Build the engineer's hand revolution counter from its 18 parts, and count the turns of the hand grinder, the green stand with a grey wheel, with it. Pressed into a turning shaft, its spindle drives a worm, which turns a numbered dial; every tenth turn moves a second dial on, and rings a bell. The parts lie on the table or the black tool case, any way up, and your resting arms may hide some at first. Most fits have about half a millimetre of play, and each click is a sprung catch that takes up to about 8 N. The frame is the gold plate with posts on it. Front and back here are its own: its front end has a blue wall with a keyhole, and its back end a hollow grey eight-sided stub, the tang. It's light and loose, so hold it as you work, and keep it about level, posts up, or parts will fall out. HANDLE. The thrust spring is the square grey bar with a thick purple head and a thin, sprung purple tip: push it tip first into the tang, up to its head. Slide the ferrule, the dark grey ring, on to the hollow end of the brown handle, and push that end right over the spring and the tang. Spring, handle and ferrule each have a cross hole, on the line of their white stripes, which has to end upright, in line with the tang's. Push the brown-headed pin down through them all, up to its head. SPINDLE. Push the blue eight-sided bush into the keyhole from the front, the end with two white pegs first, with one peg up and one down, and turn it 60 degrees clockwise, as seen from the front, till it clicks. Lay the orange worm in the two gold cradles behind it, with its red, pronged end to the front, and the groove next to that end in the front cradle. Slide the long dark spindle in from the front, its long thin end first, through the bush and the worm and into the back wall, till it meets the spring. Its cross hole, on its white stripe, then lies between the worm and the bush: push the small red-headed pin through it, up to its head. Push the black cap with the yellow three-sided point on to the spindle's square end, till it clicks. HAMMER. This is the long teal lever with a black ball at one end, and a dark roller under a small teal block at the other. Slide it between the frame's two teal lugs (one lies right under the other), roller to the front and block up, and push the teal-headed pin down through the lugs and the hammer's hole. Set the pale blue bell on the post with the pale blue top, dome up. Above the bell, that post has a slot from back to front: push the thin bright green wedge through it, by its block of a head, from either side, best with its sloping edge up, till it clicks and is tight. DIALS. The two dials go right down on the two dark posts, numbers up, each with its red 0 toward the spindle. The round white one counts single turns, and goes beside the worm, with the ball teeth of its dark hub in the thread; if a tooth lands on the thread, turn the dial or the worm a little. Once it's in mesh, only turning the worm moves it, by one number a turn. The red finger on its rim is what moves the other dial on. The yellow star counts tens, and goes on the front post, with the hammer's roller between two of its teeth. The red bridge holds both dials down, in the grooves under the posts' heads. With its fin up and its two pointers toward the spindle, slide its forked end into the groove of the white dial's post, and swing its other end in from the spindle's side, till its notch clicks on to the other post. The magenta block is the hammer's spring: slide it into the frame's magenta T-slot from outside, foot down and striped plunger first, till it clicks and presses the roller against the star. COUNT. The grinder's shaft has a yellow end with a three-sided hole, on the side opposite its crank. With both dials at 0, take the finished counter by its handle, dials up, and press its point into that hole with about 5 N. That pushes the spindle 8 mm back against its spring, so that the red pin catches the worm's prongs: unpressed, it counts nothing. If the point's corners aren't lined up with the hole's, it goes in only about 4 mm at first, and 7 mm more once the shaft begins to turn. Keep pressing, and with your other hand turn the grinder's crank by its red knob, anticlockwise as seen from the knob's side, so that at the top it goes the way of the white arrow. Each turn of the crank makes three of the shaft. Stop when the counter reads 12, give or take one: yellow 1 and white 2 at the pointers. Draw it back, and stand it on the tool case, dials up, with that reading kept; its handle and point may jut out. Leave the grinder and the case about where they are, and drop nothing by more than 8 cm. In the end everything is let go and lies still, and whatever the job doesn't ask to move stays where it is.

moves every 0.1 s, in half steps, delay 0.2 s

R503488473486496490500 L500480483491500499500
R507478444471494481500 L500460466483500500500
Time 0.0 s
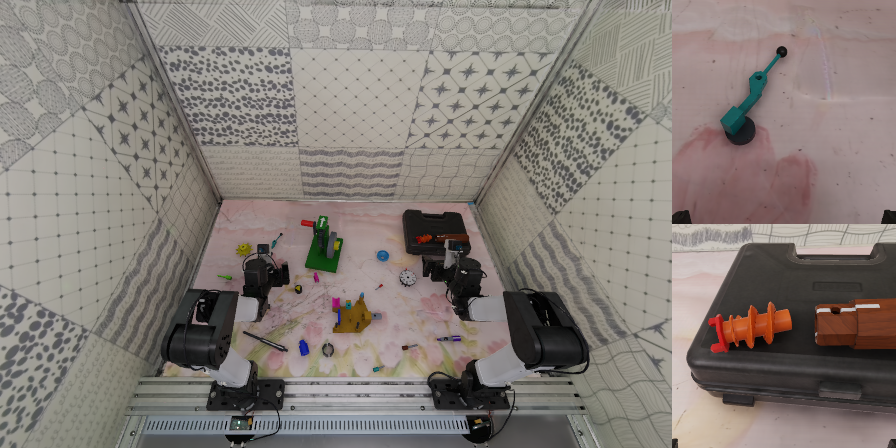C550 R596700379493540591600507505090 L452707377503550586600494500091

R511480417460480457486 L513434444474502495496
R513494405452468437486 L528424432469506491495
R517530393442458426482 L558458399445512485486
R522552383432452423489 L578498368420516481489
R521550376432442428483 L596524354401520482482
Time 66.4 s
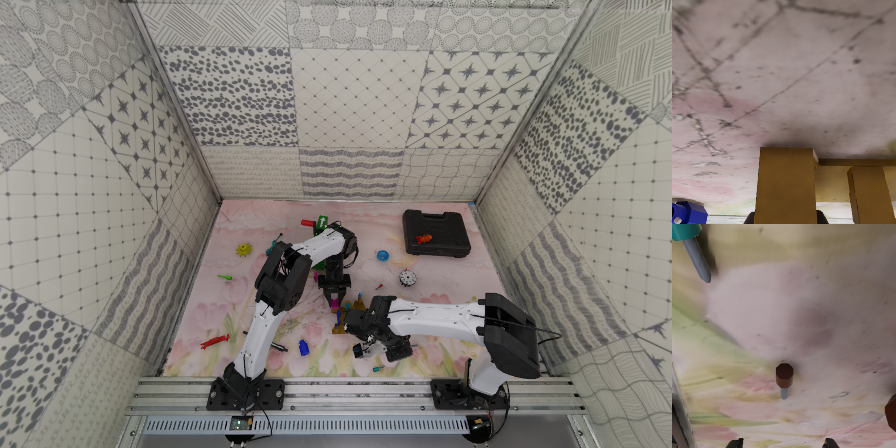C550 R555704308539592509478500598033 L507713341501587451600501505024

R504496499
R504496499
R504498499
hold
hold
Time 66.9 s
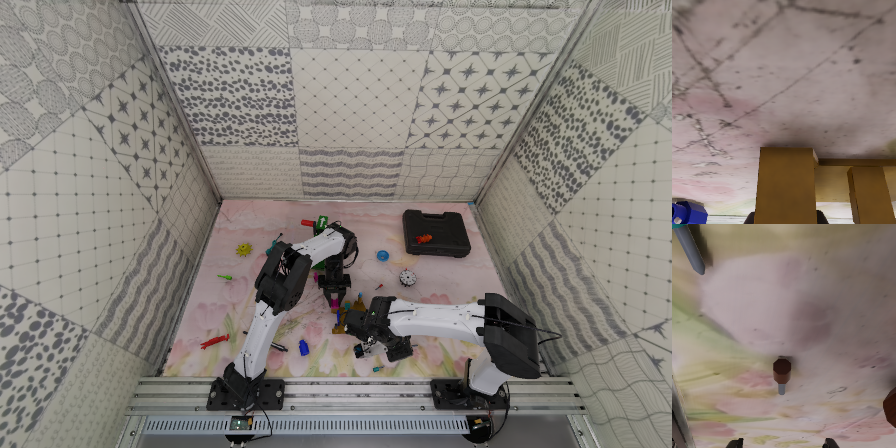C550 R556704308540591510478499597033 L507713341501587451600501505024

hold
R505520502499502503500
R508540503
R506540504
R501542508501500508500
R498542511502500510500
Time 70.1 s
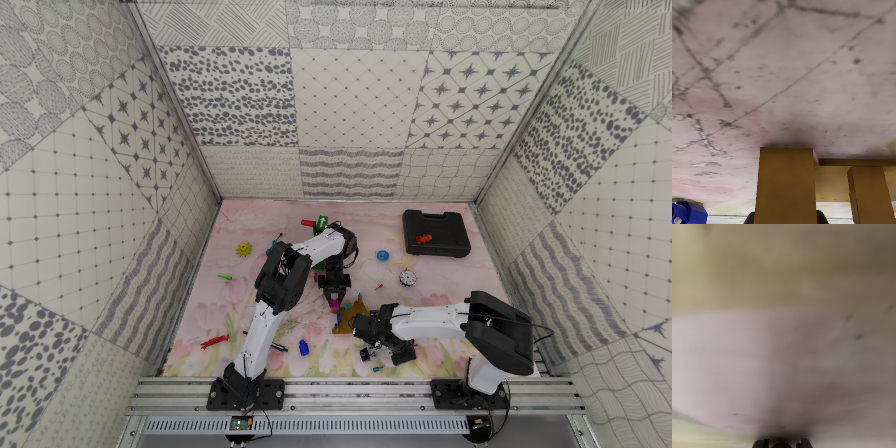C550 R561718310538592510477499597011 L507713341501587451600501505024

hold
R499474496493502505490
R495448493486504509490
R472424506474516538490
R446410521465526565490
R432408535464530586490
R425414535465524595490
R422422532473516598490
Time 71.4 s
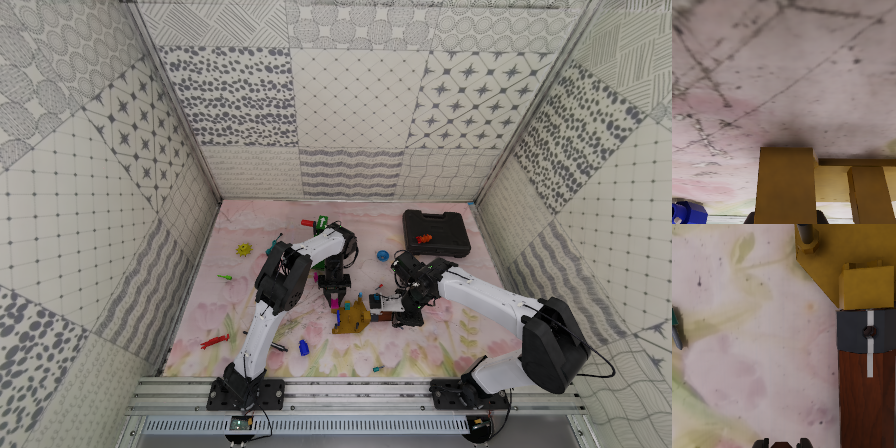C550 R552699323466593483502518598011 L507713341501587451600501505024

R442450533517498573490
R447448535520496565490
R451450534522496558490
R456452530523496553490
R462456525522496547490
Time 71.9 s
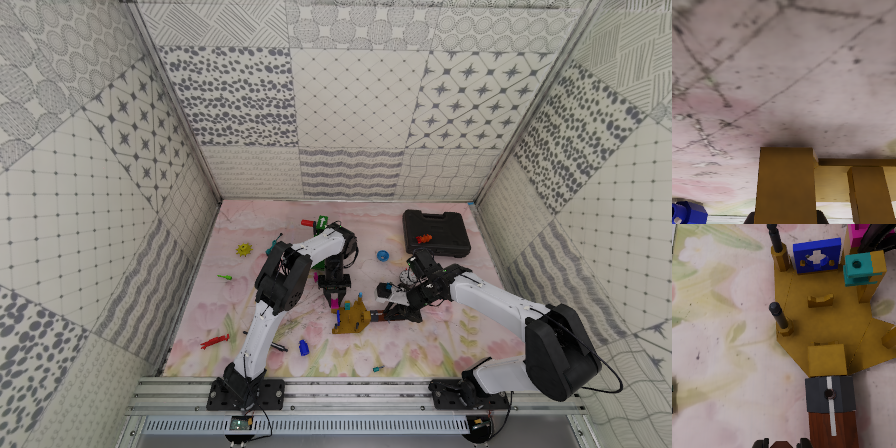C550 R546697327434574487499516599011 L507713341501587451600501505024

R465456526521496543490
R467456525522496541490
R469458525521496537490
R474470521519496533490
R475478518516496530490
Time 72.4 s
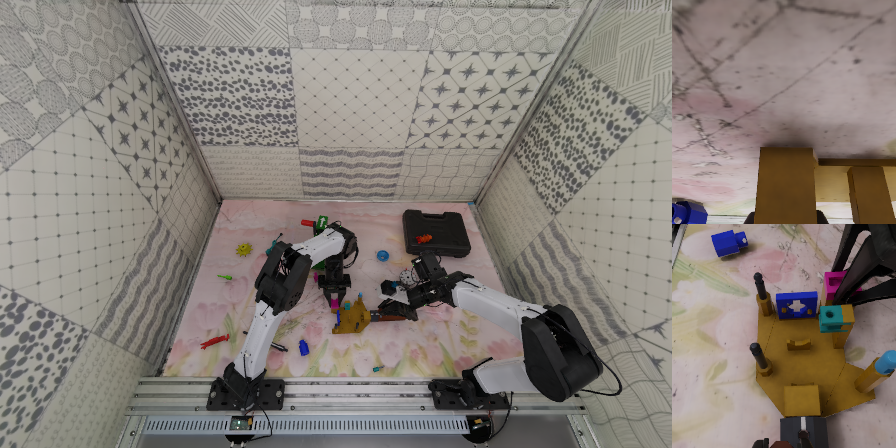C550 R543697330421561493497508600011 L507713341501587451600501505024

R481490512511496524490
R484500508506496517490
R486496508503498514490
R488488507504498511490
R489484506504498509490
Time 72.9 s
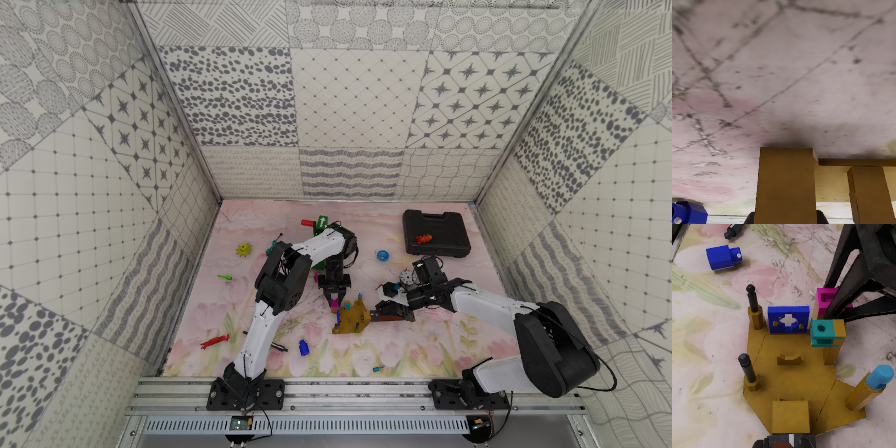C550 R541699331416554495496502600011 L507713341501587451600501505024

R491486505503498507490
R491486505501498508490
R491486505501498508490
R491486505503498507490
R493486505502500506490
R495488504
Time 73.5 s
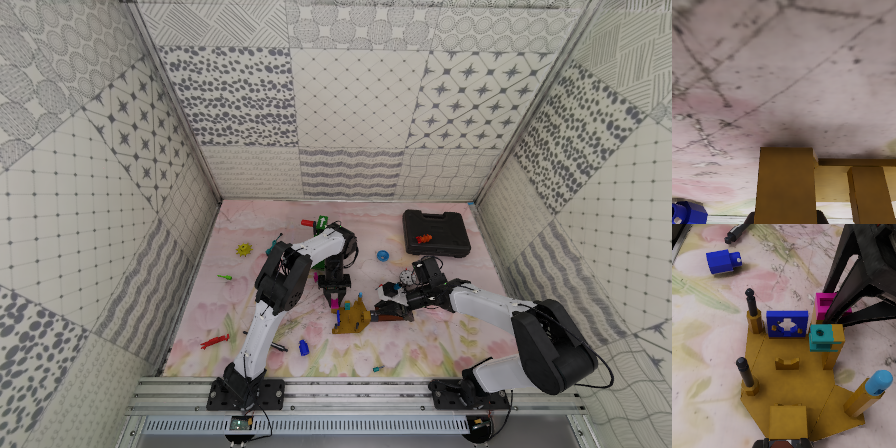C550 R540699332415552495495502600011 L507713341501587451600501505024

R497490503
R496492501
R498494501
R498494501
R498494501
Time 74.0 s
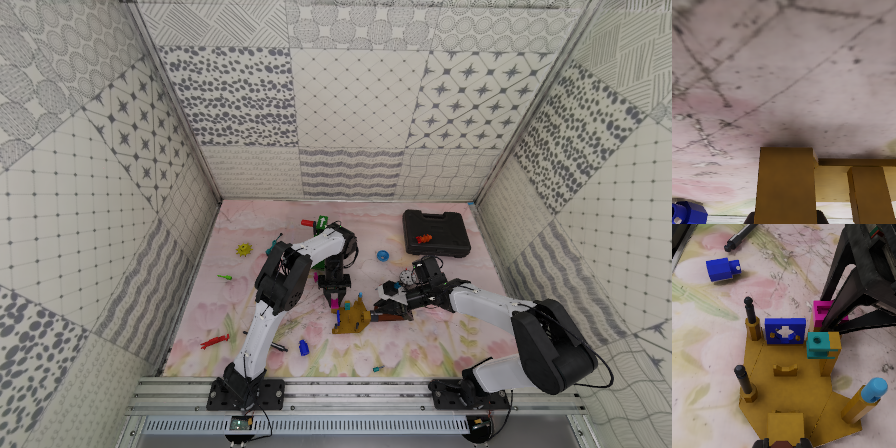C550 R540698332414550495495502600011 L507713341501587451600501505024

R498496501
R498496501
R499496503
R499496503
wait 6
R503506501
R503510501501500502490
R503510501
R502510499
R502512495
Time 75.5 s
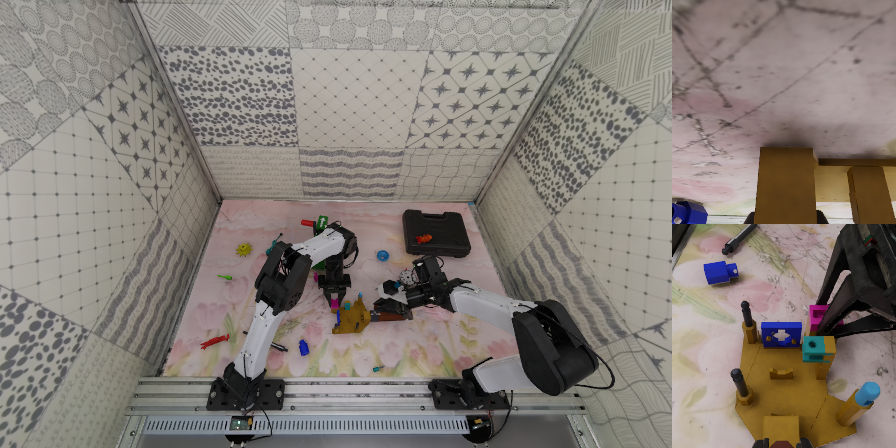C550 R539697333413550496495500600011 L507713341501587451600501505024

R504512494
R504514494
R504514494
R503514492
R502512495
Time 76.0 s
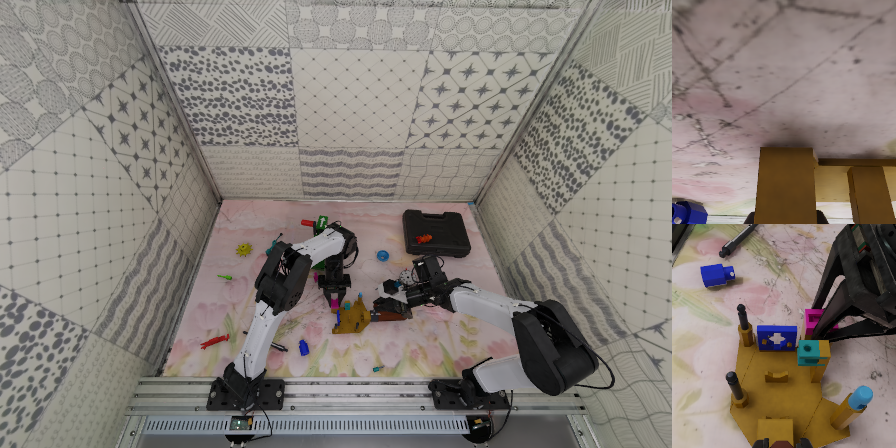C550 R539696333413549496495499600011 L507713341501587451600501505024

R503506497
R500502500
hold
hold
hold
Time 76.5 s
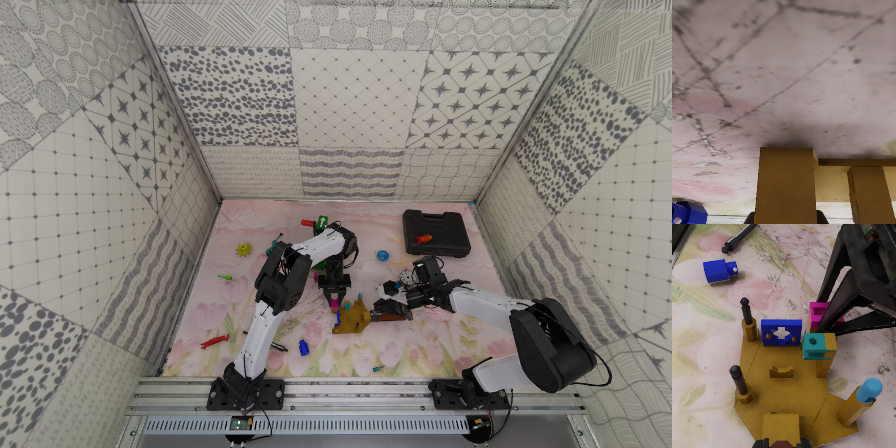C550 R540698333413549496495501600011 L507713341501587451600501505024

R502504499
R502506499
R502508499
R502508499
R501506502
R501506502
R501510502
R501514502
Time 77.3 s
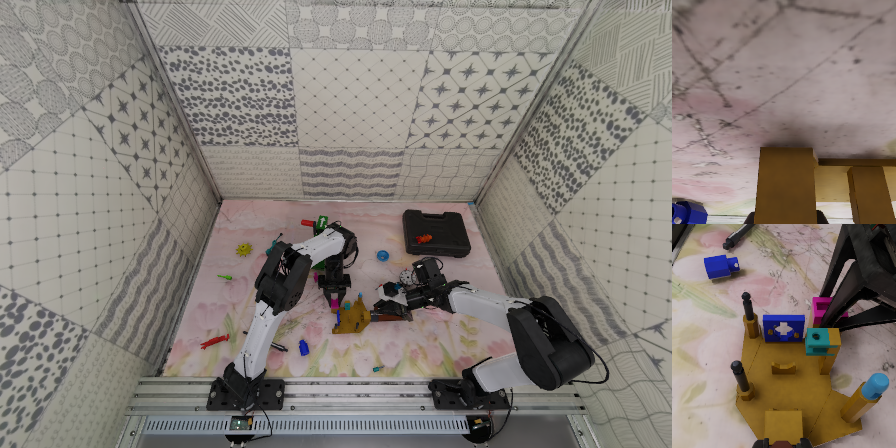C550 R540699332413549495495501600011 L507713341501587451600501505024

R501512502
R501514502
R500514500
R500512500
R500512500
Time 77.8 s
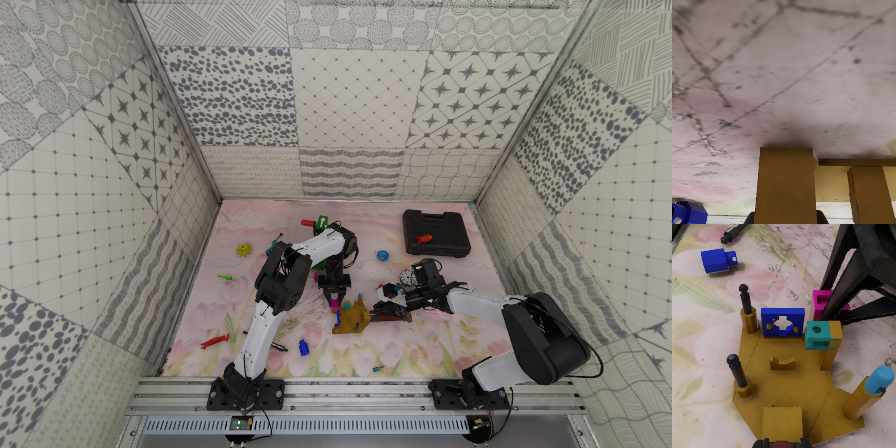C550 R540702333413549495495501600011 L507713341501587451600501505024

R500514500
R500514500
R501514502
R500516500
R500512500
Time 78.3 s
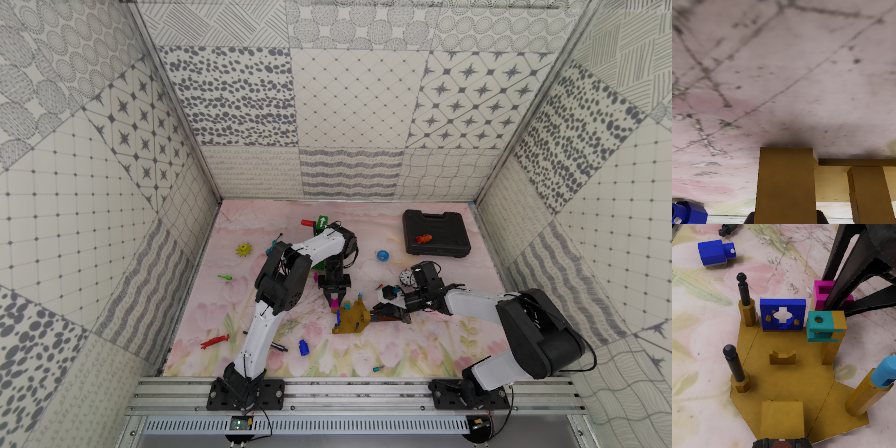C550 R540705333413549495495501600011 L507713341501587451600501505024

R500514500
R500514500
R500514500
R502512499
R504512499499502498490
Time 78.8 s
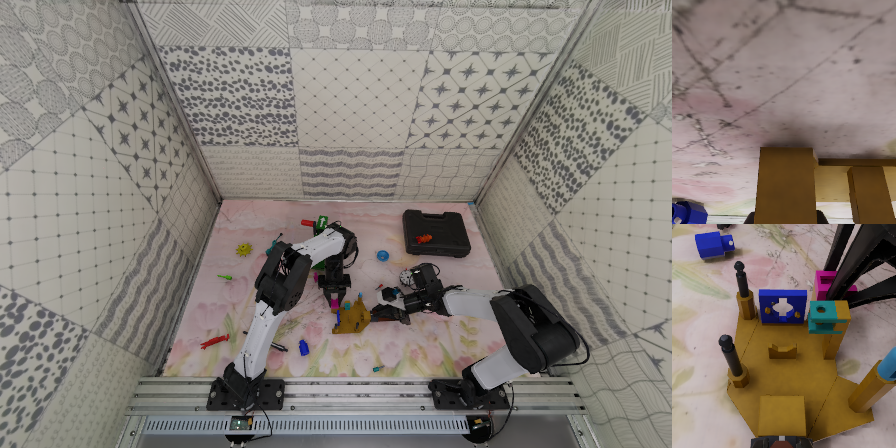C550 R540707333413549495495501600011 L507713341501587451600501505024

R506514498496502495490
R507518497495504493490
R507518497495504493490
R507518497495504493490
R504512499498502494490
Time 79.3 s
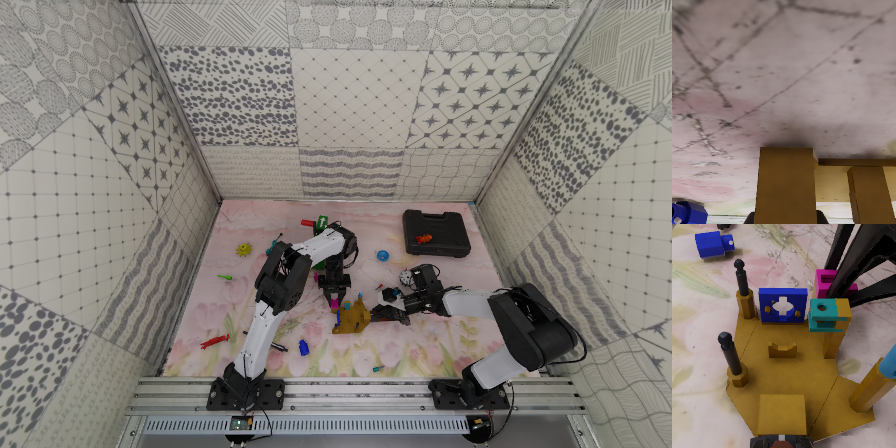C550 R540708333412548495495500600011 L507713341501587451600501505024

R502506499499502496490
R500502500499500498490
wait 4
R500502500499502498515 L501502502500500500514
R500502500499502498515 L501502502500500500512
R500502500499502498512 L501500502500500500511
L501496504
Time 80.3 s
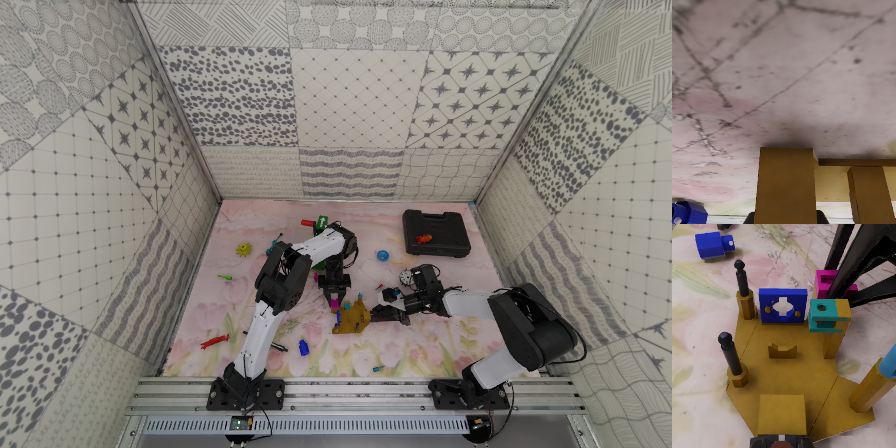C550 R540708333412548495495500600018 L506713341501587450600502505030

L504490505
L504490505
L504490505
L502490506
R523492493499498498500 L501470515
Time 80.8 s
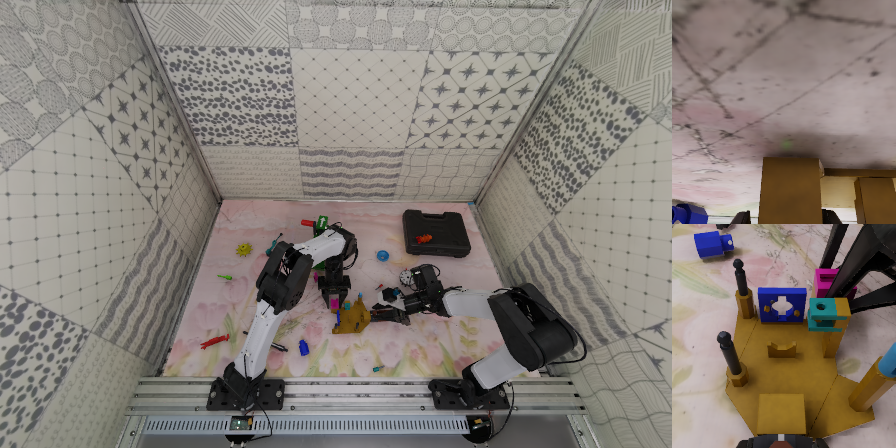C550 R540708333412548496495501600024 L506714340500586449600503505035

R544484487497494497500 L498448522503500501500
R563468504503496490500 L493438520509496501500
R569450523510496488500 L486444508514492503500
R573438556522496474509 L470458477521486505500
R580440576528498461509 L464460460530482506500
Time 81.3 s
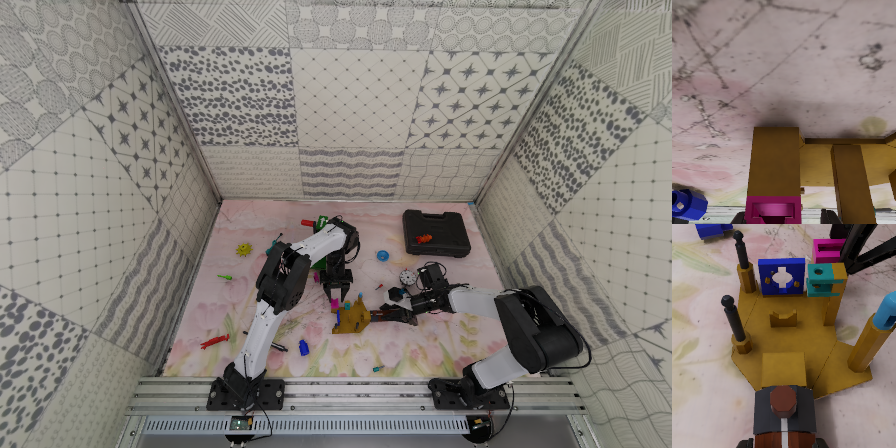C550 R547707334415552497498502600024 L507708343501588452600501505035

R590446590529498448510 L457464444541476506509
R596452594527498443506 L459470438552474506509
R600464595521498438509 L456484425556470507508
R602476594516498436507 L452494420558468506500
R606484592513496433508 L457506433553470505500
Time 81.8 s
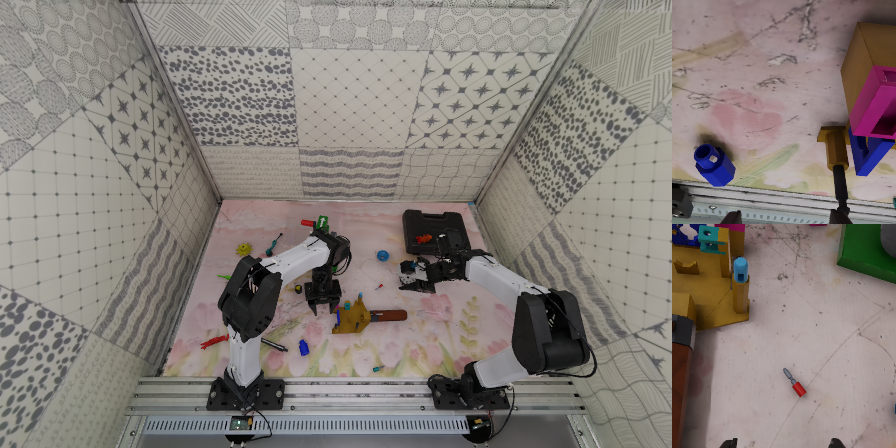C550 R562693355430570514499480598040 L497700327500594466599505516044

R607484596510494432505 L466512449546472504500
R607486596508492431500 L478516470539476502500
R605490597504492432500 L483520479532478501500
R592496578501492440500 L487518483528484500500
R581500566498492449500 L489516483523488500500
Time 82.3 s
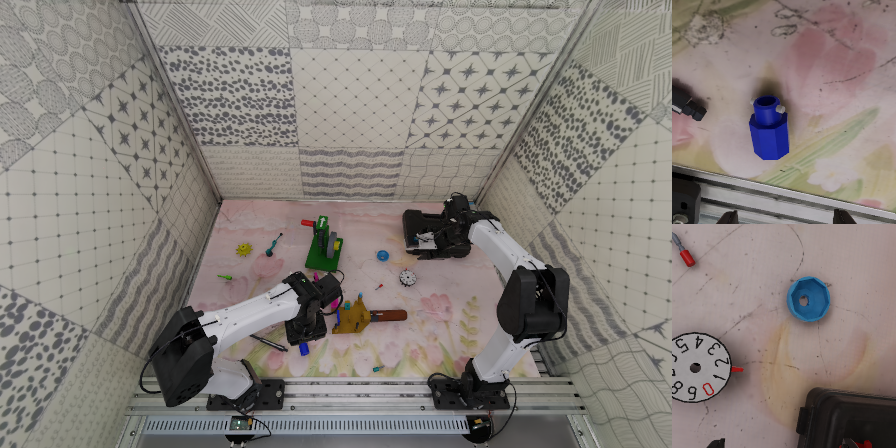C550 R579686380461589524488469594049 L486701309498600491596505527047

R568502543495494459500 L496512495519490499500
R555502533494494466500 L501506508514492497500
R547502527494494472500 L506504517512492498500
R539502530495494476500 L506502517509496496500
R531504518495496482500 L506502515509496496500
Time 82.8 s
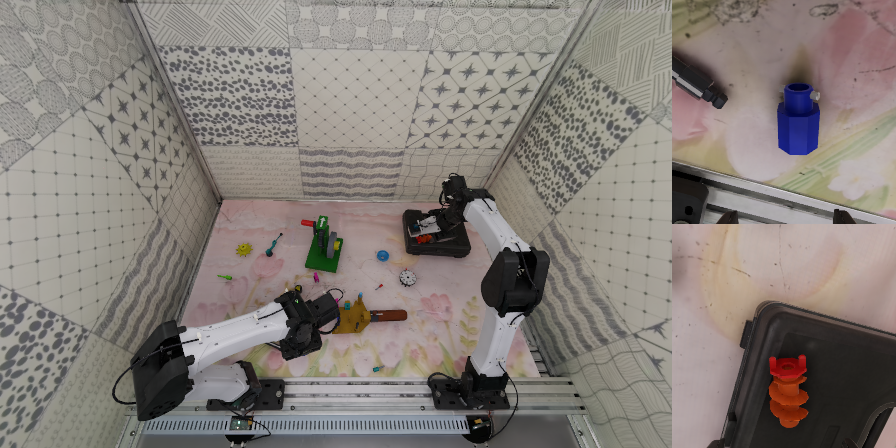C550 R590685395485595527477470593049 L484703304497600498595504531047

R523504504496498489500 L508502514509498496500
R517504494495498491500 L506502511507498497500
R513502495496498495500 L505502507
R511502496496498495500 L501500504
R509500496
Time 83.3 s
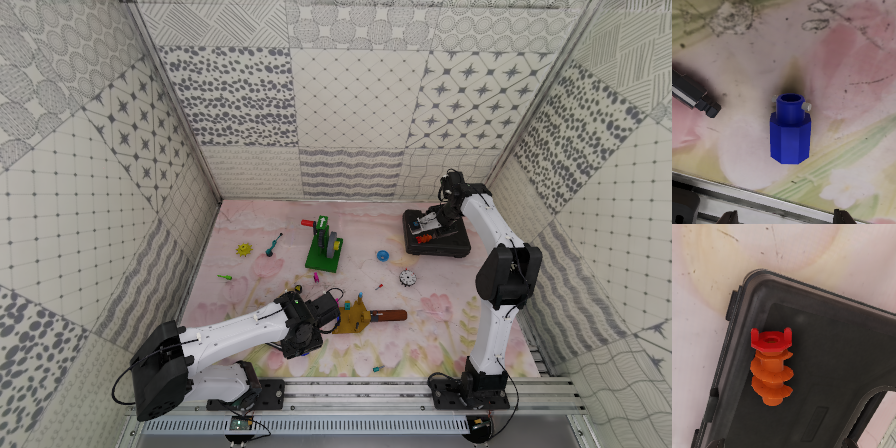C550 R593685398492596526474472593049 L484703305498600502594502533047

R509500496
R506500500
R504502499
hold
hold
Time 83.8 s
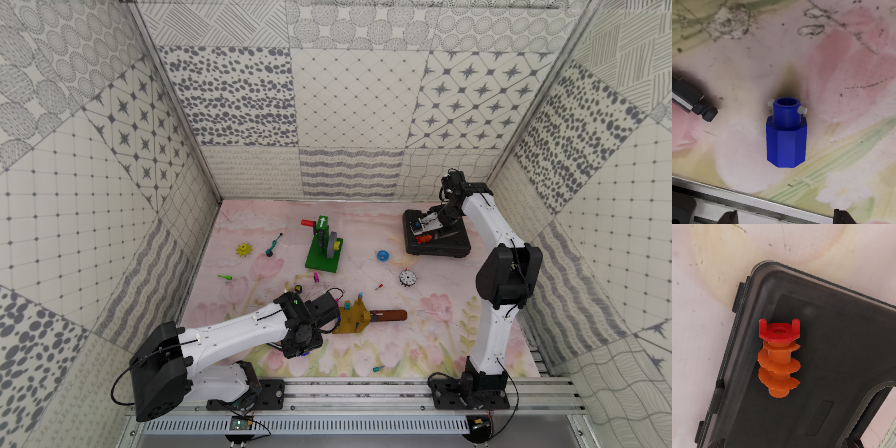C550 R594685398493597525473474593049 L484703306498600503594501534047

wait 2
R493522505501500502500 L498522507496502500500
R488542507501502504500 L495542515493502498500
R488542507 L496540512493502498500
R486546508 L504540509495502498500
R485538516 L514536508498504494500
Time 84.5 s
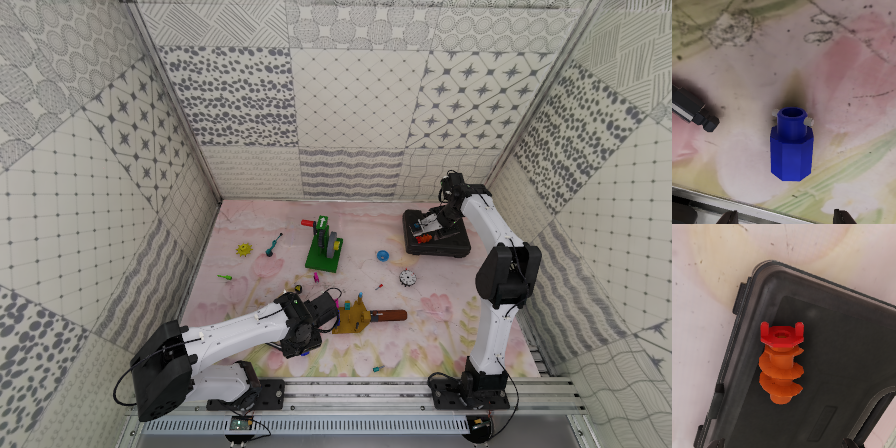C550 R594688398493597524473475593049 L483706306497600502594502534047

R486540514 L510538505498502494500
R488540513 L510536503498502494500
R487536511 L510530505498502494500
R486530509 L510526505
R488526507 L510522505
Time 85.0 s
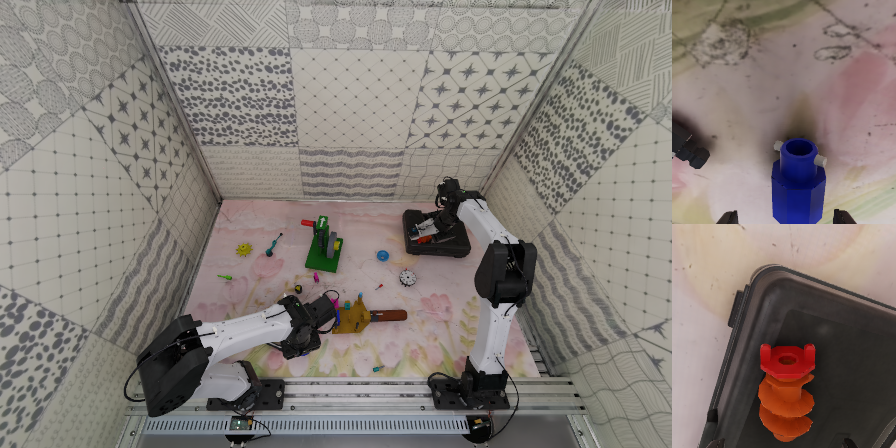C550 R594694399493597525473475593049 L483713307497600501595503533047

R489526504 L510520503
R486528503 L507520502
R486530503 L504522500
R487526501 L504516500
R487520501 L504510500
